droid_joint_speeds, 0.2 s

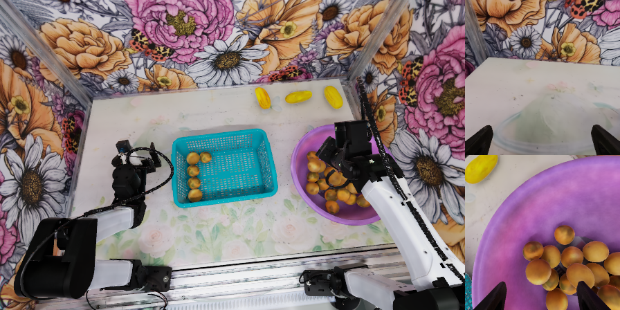R joints 9 80 66 -44 14 39, 355 -288 176, 54 -17 -82, -51 -85 -16, 67. L joints 0 90 20 56 -13 -4, 392 340 116, 95 22 -23, 23 -97 1, 93. Camera 45 4 822, 42 2 -91, 2 -100 -1

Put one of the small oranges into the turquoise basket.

[0.02, 0.88, 0.82, -0.74, -0.28, -0.03, 0.33, 0.00, 0.00, 0.00, 0.00, 0.00, 0.00, 0.00]
